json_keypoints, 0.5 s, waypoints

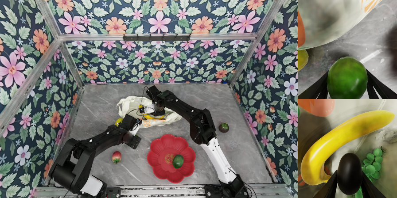R 472 7 36, 35 5 -94, 92 16 35, 48. L 273 157 34, 29 -19 -94, -55 -83 0, 71. Camera -115 69 882, 63 -1 -78, -2 -100 0
{"right": {"points": [430.4, 1.2, 148.5, 440.5, 1.7, 24.2, 503.6, 12.4, 48.2]}, "left": {"points": [237.9, 180.7, 146.7, 247.9, 119.6, 34.4, 298.0, 195.3, 34.3]}}

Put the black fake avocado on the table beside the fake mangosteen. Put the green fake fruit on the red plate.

{"right": {"points": [430.8, 1.4, 162.6, 441.0, 0.2, 39.0, 499.4, 10.4, 59.6]}, "left": {"points": [233.7, 177.1, 193.9, 243.8, 118.5, 81.3, 291.8, 188.9, 81.2]}}
